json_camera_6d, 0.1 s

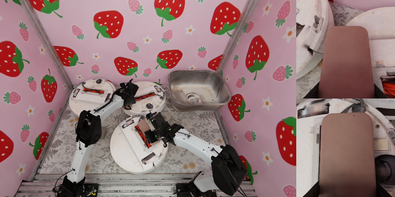R 17 207 866, -37 23 90, 85 -30 42, 69. L -157 15 1039, -21 4 98, 95 -24 21, 69. Camera 908, 1 -65 -76
{"right": {"position": [0.017, 0.207, 0.866], "rotation": [-0.371, -0.925, 0.082, 0.853, -0.305, 0.424], "gripper": 0.069}, "left": {"position": [-0.157, 0.015, 1.039], "rotation": [-0.245, -0.969, -0.016, 0.946, -0.243, 0.213], "gripper": 0.069}}

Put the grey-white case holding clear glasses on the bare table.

{"right": {"position": [0.017, 0.207, 0.866], "rotation": [-0.370, -0.926, 0.081, 0.853, -0.304, 0.425], "gripper": 0.061}, "left": {"position": [-0.157, 0.015, 1.039], "rotation": [-0.245, -0.969, -0.016, 0.946, -0.243, 0.213], "gripper": 0.062}}
